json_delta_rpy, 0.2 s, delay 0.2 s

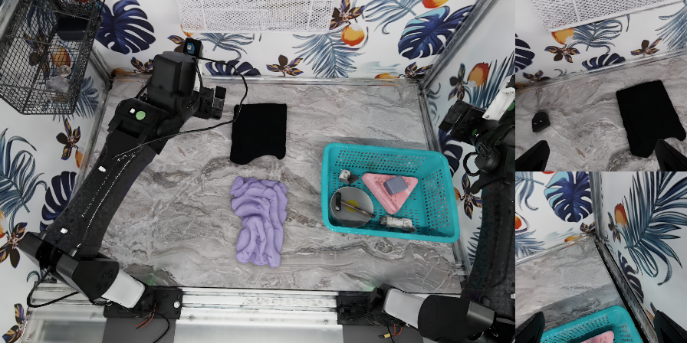R 388 -457 323, 78 -30 -55, -39 -92 -5, 93. L 451 153 323, 80 -6 -60, -17 -98 -12, 92. Camera 1 -1 871, 41 2 -91, 3 -100 -1

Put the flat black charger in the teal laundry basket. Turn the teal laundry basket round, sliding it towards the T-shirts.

{"right": {"position": {"x": -10.4, "y": 4.8, "z": -10.8}, "rotation": {"roll": -2.3, "pitch": 2.8, "yaw": 4.6}}, "left": {"grip": 1.00}}
